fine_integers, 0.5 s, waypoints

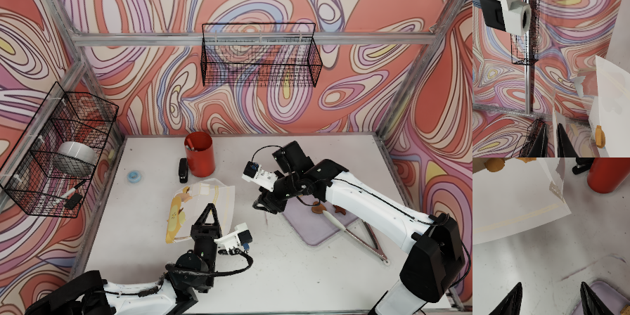R 309 1 195, 21 56 -80, 92 -38 -2, 59. L 257 139 235, 99 -9 13, 12 -7 -99, 11. Camera -109 71 890, 64 0 -77, -1 -100 -1
30925,130,19491,-22294,-14782,-7229,5903,25710,13881,23492,-11173,11489,-13846,1096

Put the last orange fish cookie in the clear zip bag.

33843,-5911,17491,-25988,-9538,-8823,5972,25657,13915,23560,-11173,11466,-13870,0
